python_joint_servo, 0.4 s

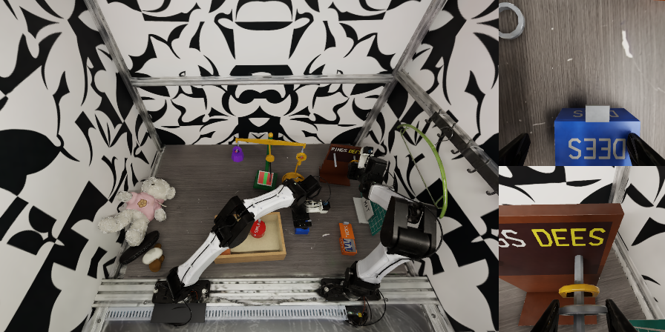R joints -16 97 55 13 -5 -3, 470 -429 150, 85 -17 -50, -19 -98 0, 40. L joints -56 141 124 -53 11 34, 270 -177 53, -1 -37 -93, -100 4 0, 88. Camera -123 63 903, 62 -1 -78, -1 -100 0
right.servo_j([-0.281, 1.701, 0.966, 0.218, -0.087, -0.046])
right.gripper.move(0.040)
left.servo_j([-0.973, 2.464, 2.163, -0.926, 0.200, 0.591])
left.gripper.move(0.088)

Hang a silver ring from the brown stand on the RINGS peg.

right.gripper.move(0.029)
left.servo_j([-0.996, 2.383, 2.066, -0.914, 0.190, 0.568])
left.gripper.move(0.089)
